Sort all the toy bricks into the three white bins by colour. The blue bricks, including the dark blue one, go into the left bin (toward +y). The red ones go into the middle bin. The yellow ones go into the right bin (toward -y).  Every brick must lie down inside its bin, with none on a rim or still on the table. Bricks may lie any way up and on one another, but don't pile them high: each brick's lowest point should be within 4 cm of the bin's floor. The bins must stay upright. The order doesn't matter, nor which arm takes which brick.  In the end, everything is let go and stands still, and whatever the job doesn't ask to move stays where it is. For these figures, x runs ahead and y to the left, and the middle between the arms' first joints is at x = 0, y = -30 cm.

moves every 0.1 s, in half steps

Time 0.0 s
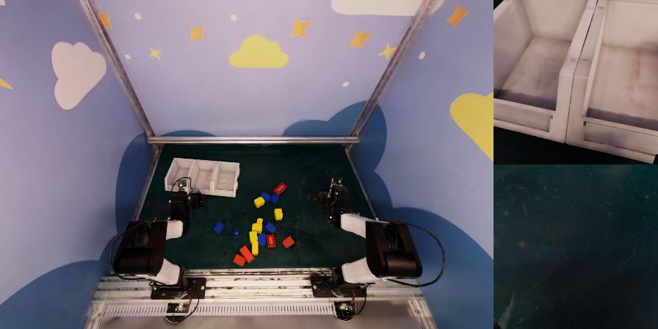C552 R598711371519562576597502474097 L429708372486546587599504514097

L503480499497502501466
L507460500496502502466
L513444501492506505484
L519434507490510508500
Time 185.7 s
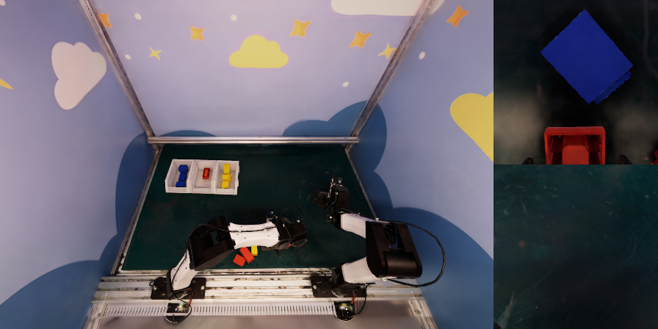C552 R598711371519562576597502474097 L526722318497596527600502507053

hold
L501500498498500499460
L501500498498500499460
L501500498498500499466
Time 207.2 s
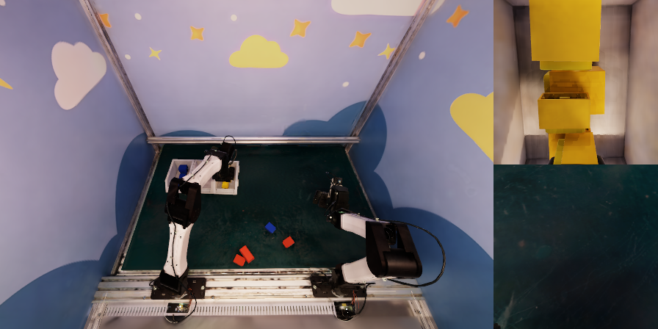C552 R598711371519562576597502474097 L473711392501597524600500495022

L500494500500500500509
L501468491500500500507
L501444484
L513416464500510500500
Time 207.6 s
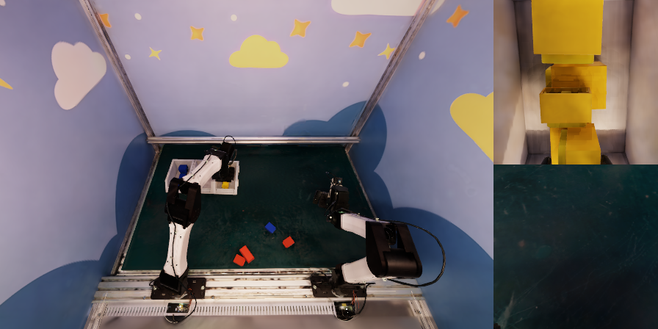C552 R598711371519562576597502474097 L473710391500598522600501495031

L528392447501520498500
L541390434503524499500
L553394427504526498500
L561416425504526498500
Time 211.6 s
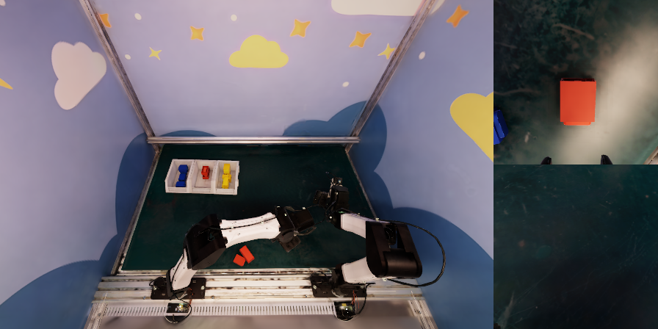C552 R598711371519562576597502474097 L541708316520597513554500416031

L514488497
L513488499
L511488497
L511488497
L511488497
L508490498
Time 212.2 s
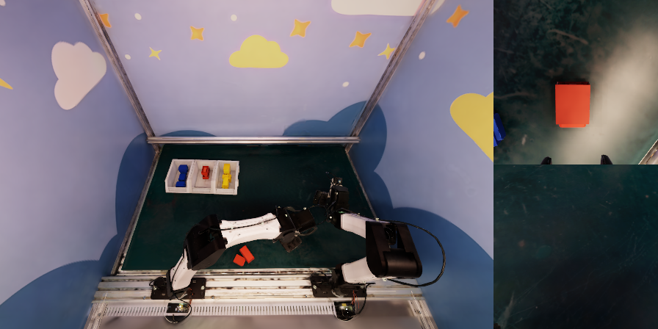C552 R598711371519562576597502474097 L542707315522597513554499416031

L504494500
hold
hold
hold
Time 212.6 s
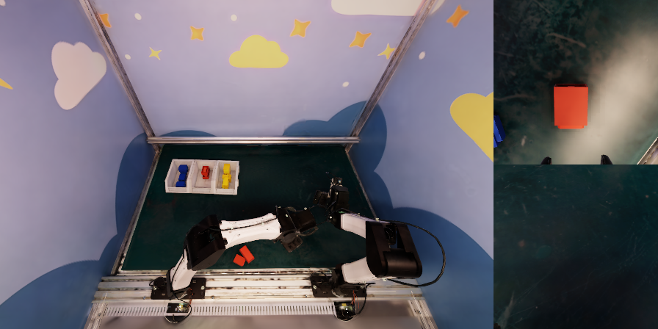C552 R598711371519562576597502474097 L543707315522597514554500416031

hold
hold
L503522507502502501523
L506544509501506503523
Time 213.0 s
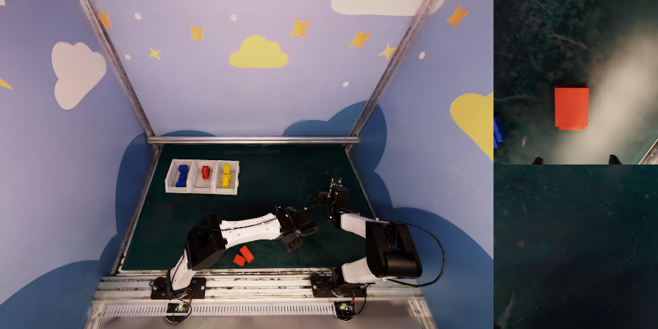C552 R598711371519562576597502474097 L543707316522596514554500416047

L506544509501506503512
L506552506499508502500
L504550505499506502500
L503548502499506502500
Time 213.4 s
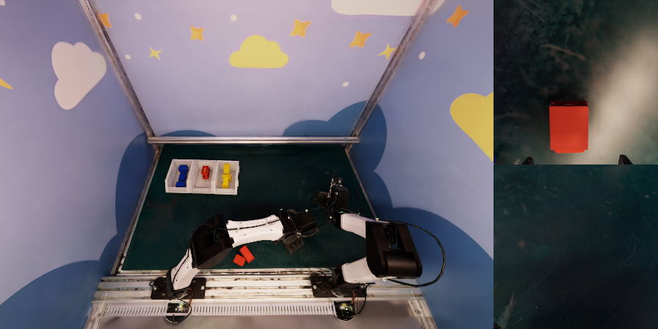C552 R598711371519562576597502474097 L546713317523596514553500415053

L501548503
L497544501
L496538502
L496536502
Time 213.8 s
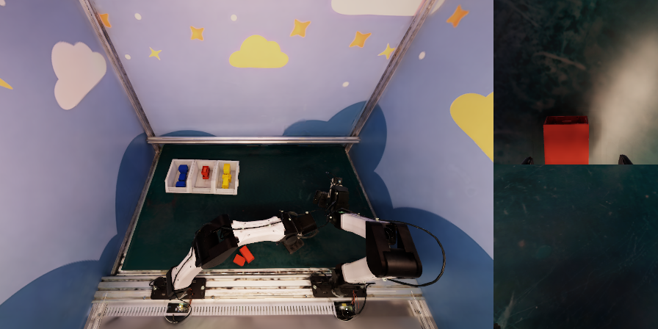C552 R598711371519562576597502474097 L547717317523596514552500415053

L494536501
L493536500
L492536502
L490532501
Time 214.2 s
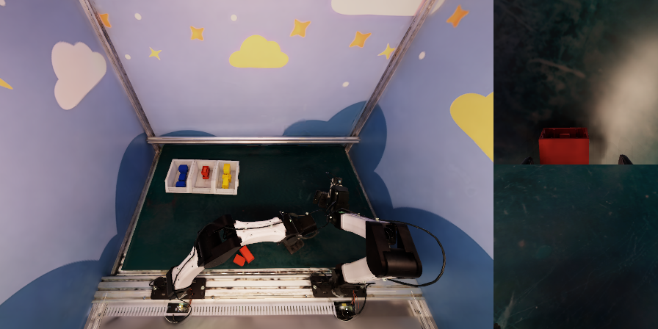C552 R598711371519562576597502474097 L548720317523596514552500415053

L488526500
L487522499
L487520499
L487520499
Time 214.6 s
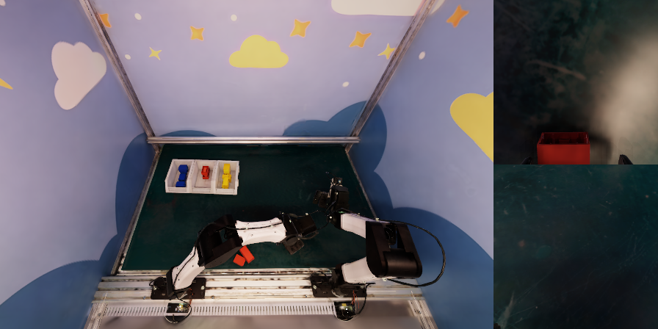C552 R598711371519562576597502474097 L548722318523596514552500415053

L488516500
L493510500
L498504499
hold
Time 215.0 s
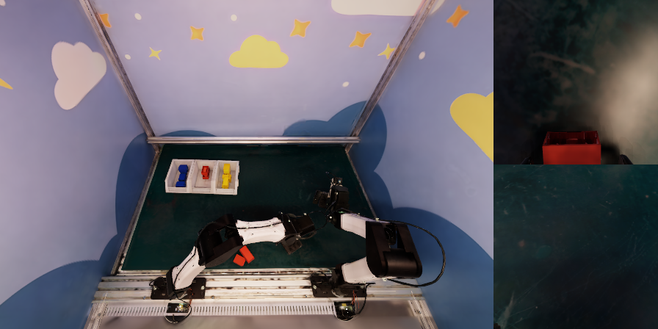C552 R598711371519562576597502474097 L546723318521597514551501414053

hold
hold
L499500497500500500460
L499500497500500500460
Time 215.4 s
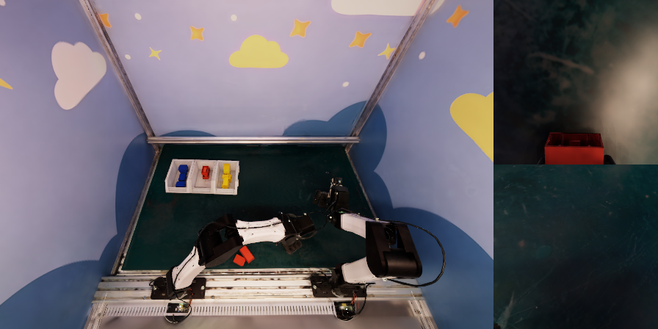C552 R598711371519562576597502474097 L546723318522597514551501414033

L498500499500500500466
L501498498500500500469
L501498498501500498469
L501498498501500498469
L488468500500496500490
L477438500500492500490
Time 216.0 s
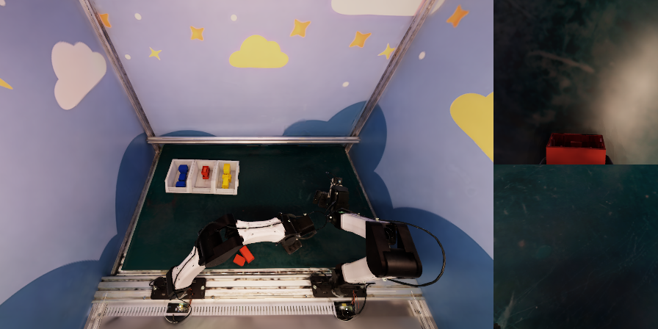C552 R598711371519562576597502474097 L546723318521597513551501414031

L451412510499486502490
L432388521498478499490
L424388535499474497490
L421404543498474499490
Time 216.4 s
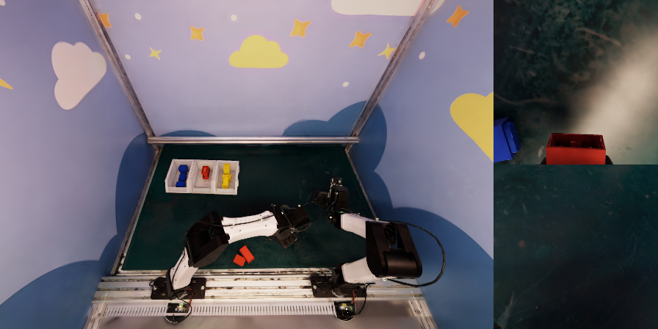C552 R598711371519562576597502474097 L538711321521597514558500418031

L420432542497476501490
L419448539498478503490
L417454538498478503490
L422448541497478501490
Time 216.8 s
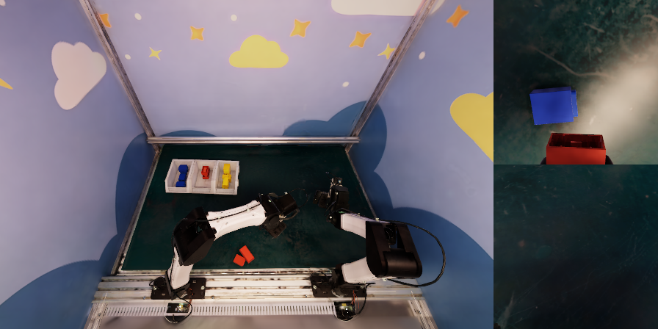C552 R598711371519562576597502474097 L526706329516597515567500426031

L425448545498478499490
L422452546498480499490
L422458546500482500490
L423462544500482500490
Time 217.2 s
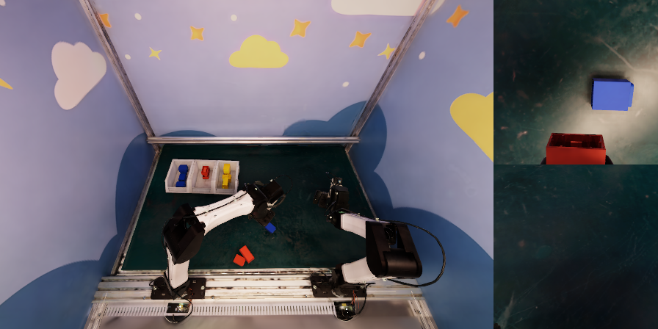C552 R598711371519562576597502474097 L515702338514598517576500435031

L426464543500484500490
L426462543501484498490
L426462543501486498490
L426462543501486498490
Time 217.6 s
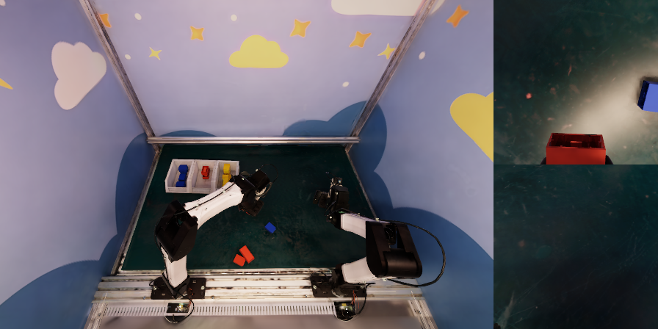C552 R598711371519562576597502474097 L504700347512598518582500443031

L427462542501486498490
L429462543501486498490
L430458544503486499490
L433454547504486498490
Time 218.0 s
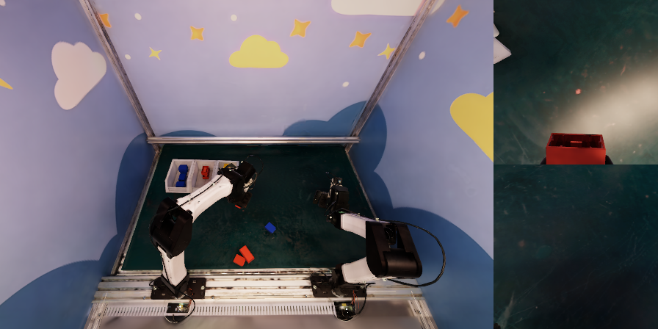C552 R598711371519562576597502474097 L492699355509598517588501452031

L435450551505486496490
L437452552507484497490
L435456551504484498490
L436462550503486499490
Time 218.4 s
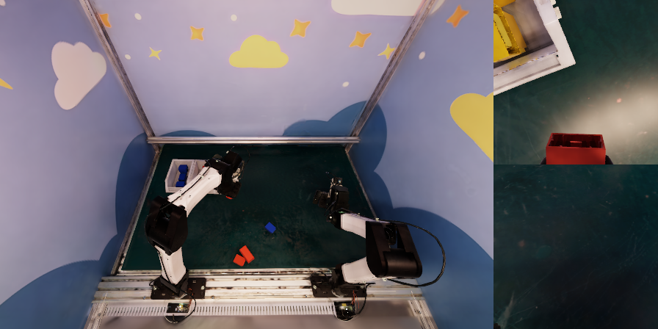C552 R598711371519562576597502474097 L481694364508598520592500461031

L435468551501486498490
L434476549500486500490
L433480547497486501490
L435478547499486502490
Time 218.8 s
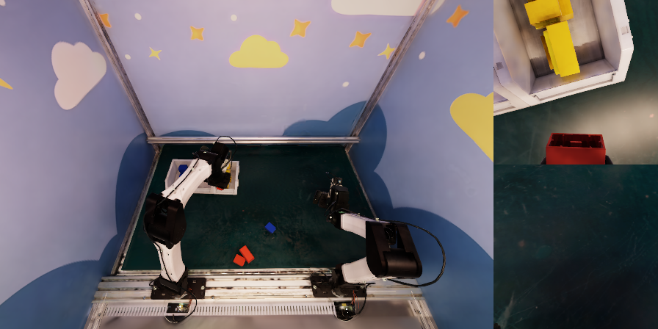C552 R598711371519562576597502474097 L470692373506597522596501471031

L436476550500484500490
L434476549500484500490
L433480547500484500490
L433482547500484500490
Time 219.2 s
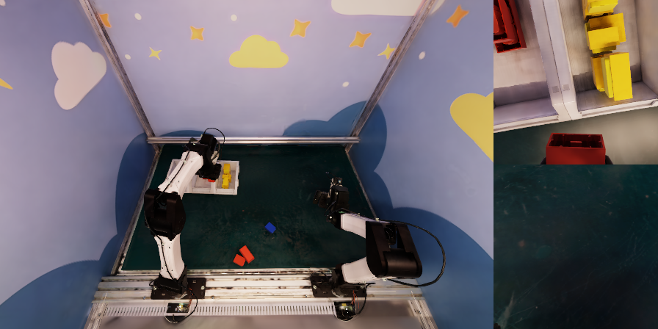C552 R598711371519562576597502474097 L459690383504597523598501481031

L434492546498484499490
L434496549498484499490
L437512543498484499490
L441524541500484500490
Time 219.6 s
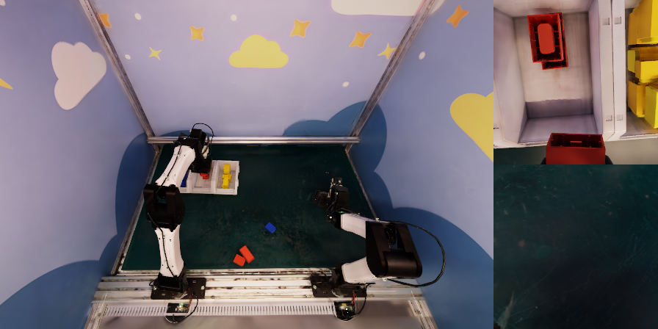C552 R598711371519562576597502474097 L448692390501597523600501491031

L459546528500488500490
L473558528503492499490
L487570520506496499490
L493580515
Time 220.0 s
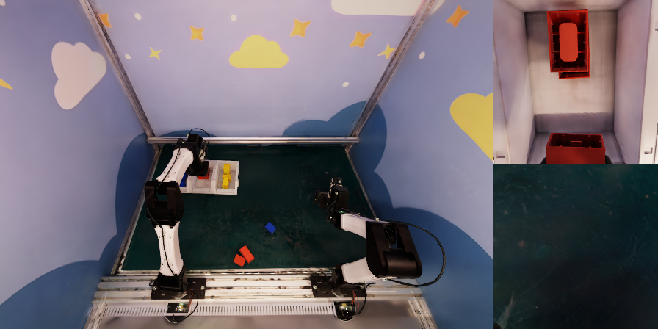C552 R598711371519562576597502474097 L444702392500598521600501494031

L496578514506498499490
L497562520508498498490
L498548522510498499490
L497528520508498498490
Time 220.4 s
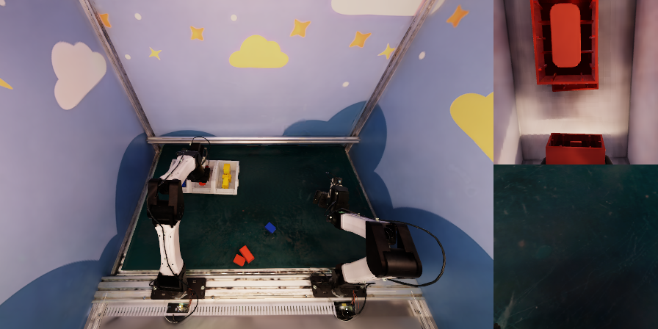C552 R598711371519562576597502474097 L443713392500598521600501494031

L497522517507498500490
L499522513506498499490
L497524508
L497526505
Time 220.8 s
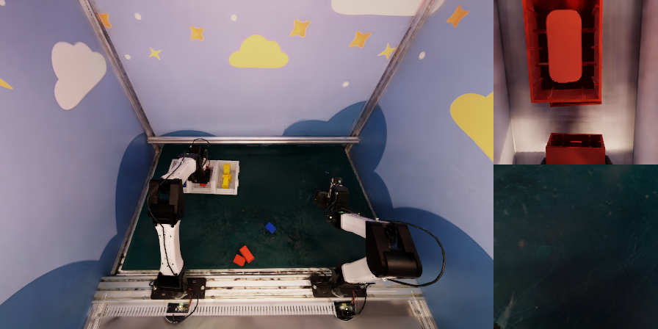C552 R598711371519562576597502474097 L444717393501597523600501494031

L497522505
L497520505
L497520505
L497520505
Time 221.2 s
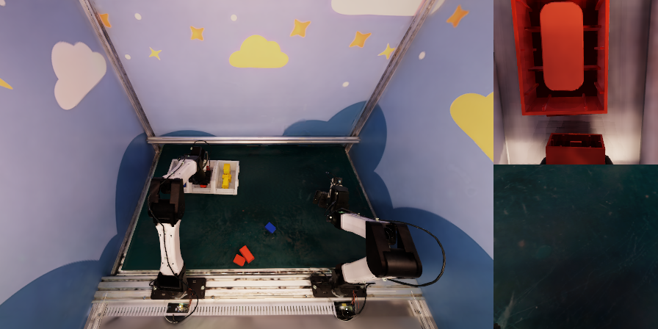C552 R598711371519562576597502474097 L444720393501597524600501494031

L498514503
L498508503
L498504503
L498502503
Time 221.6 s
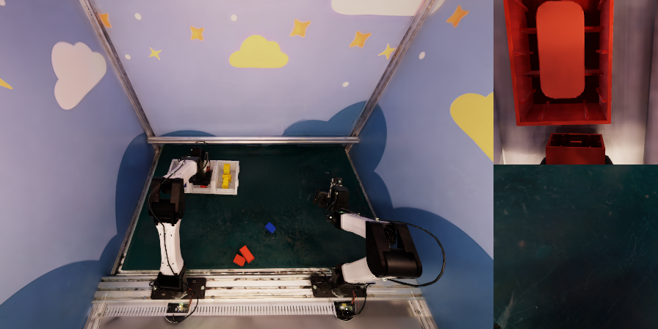C552 R598711371519562576597502474097 L444721394501597524600501494031

hold
hold
hold
hold
hold
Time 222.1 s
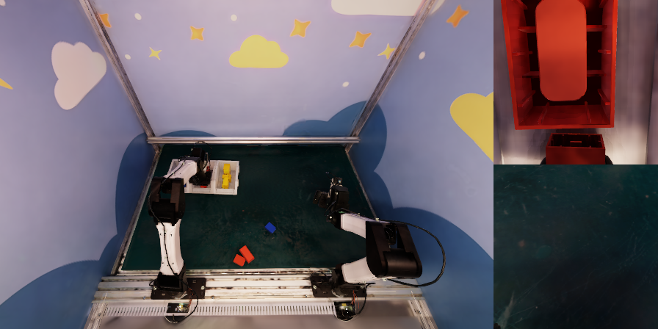C552 R598711371519562576597502474097 L443722394501597524600501494031

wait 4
L499496502500498500514
L499494502500498500509
L499466497500500500508
L500436493
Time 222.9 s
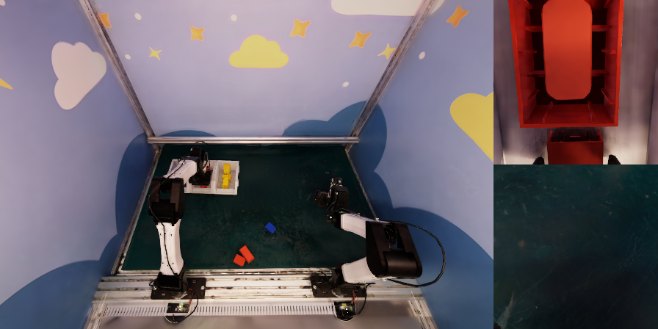C552 R598711371519562576597502474097 L443721394501597523600500495040

L500392488
L500356481
L503332464
L503364464
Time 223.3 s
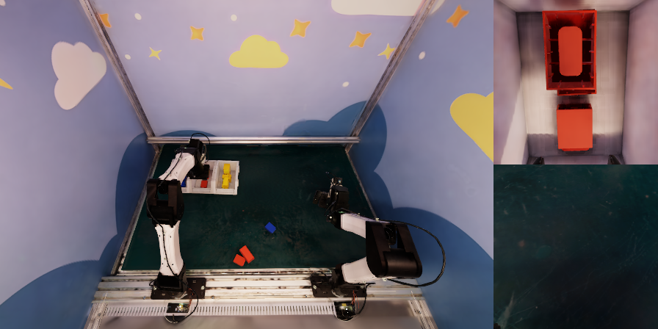C552 R598711371519562576597502474097 L443705394501597524600500495040

L507372448503504499500
L517410431
L530428415500508500500
L538444406503508499500
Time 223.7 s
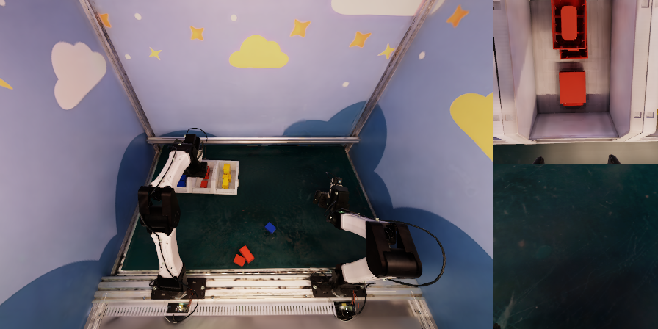C552 R598711371519562576597502474097 L444694385501597524600500494040

L545460401503510499500
L546476408506508499500
L542488413507508500500
L541492419510506499500
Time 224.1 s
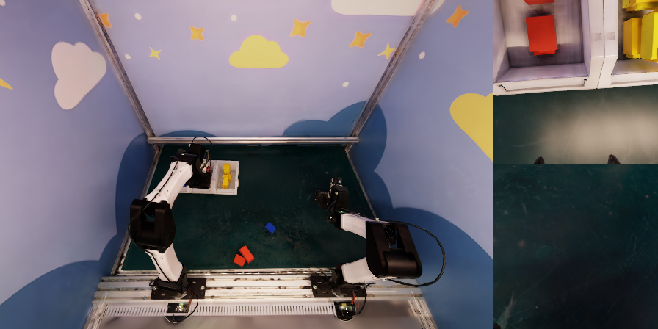C552 R598711371519562576597502474097 L451693369503597522599499489040

L539492426513506499500
L539494430513506499500
L539496430513506499500
L539498430513506499500
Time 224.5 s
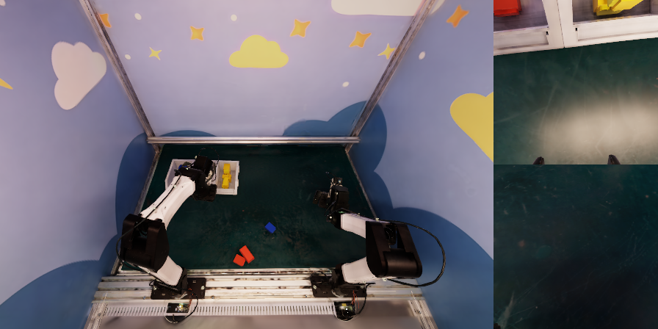C552 R598711371519562576597502474097 L458695356506597524599498485040

L536500428512504500500
L534502427513504501500
L533502429513504501500
L533504429512502500500
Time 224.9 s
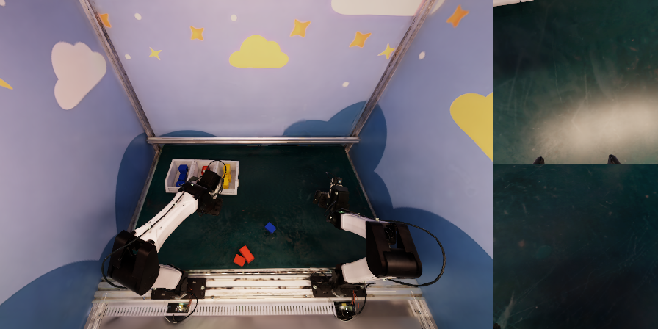C552 R598711371519562576597502474097 L465697343507596526598498480040

L532504430512502500500
L530508429512500500500
L529510426512500500500
L527510427512500500500
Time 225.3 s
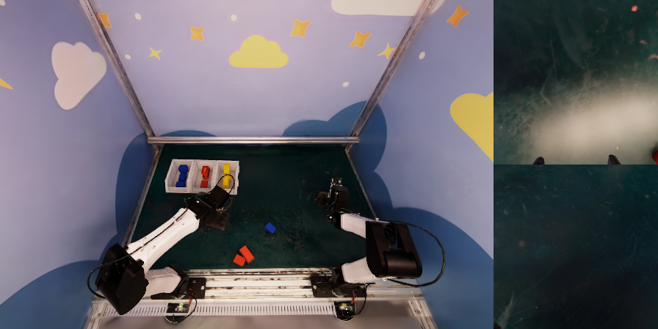C552 R598711371519562576597502474097 L472700330509596528597498475040

L527508430512498500500
L526510432512498500500
L525510433512496500500
L522512434509496501500
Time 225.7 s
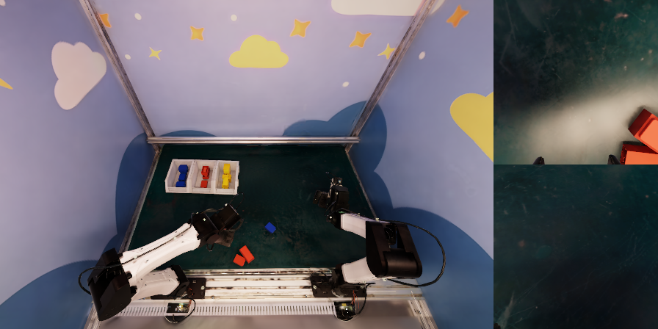C552 R598711371519562576597502474097 L479702317511595529595498470040

L521512436510494499500
L519512436512494500500
L517512435512494500500
L514510443512494500500
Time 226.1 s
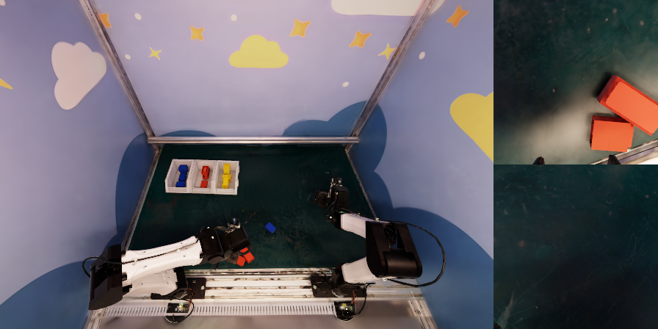C552 R598711371519562576597502474097 L485705305513594531594498466040

L511510453512492500500
L503510464511490502500
L498512473510492504500
L496510481508492505500
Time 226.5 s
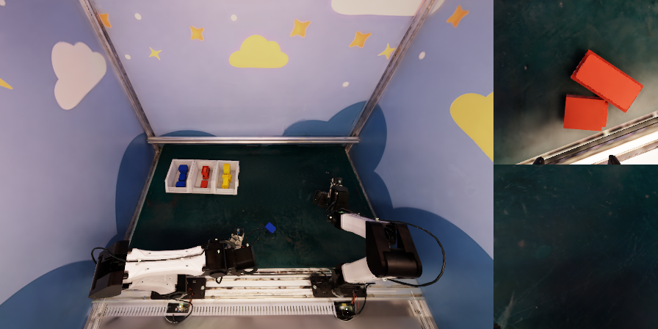C552 R598711371519562576597502474097 L489706297514594532594498466040

L495508485508494505500
L493506489508496505500
L494502491508498503500
L494500494508498503500
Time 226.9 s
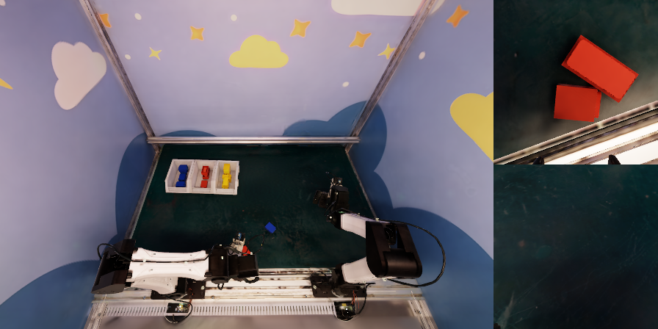C552 R598711371519562576597502474097 L490707294513594532594498467040

L494500494510498504500
L495502492510500504500
L495498497510500504500
L492496505508498503500
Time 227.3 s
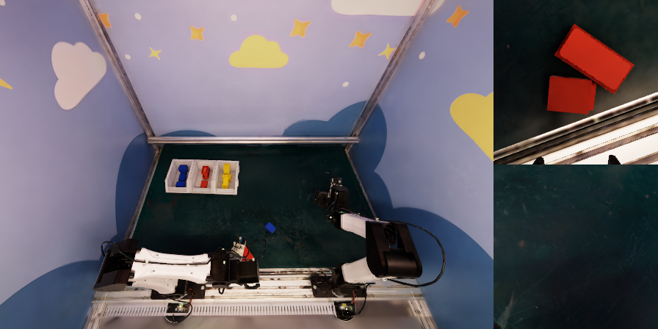C552 R598711371519562576597502474097 L490708291513594533594499467040

L492496509508498503500
L492494509508500503500
L492494509508500503500
L493494507508500503500
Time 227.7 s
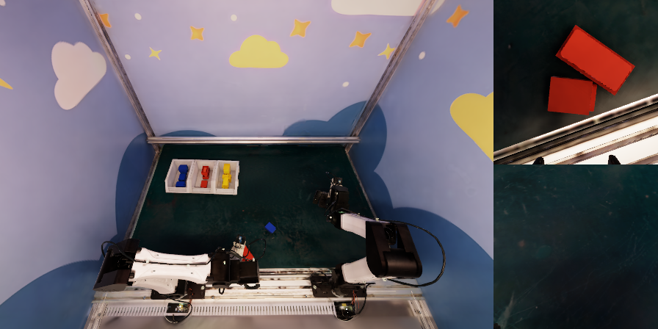C552 R598711371519562576597502474097 L490708292512593534595499468040

L493496507508500503500
L492496505505500503500
L493498503
L494498501
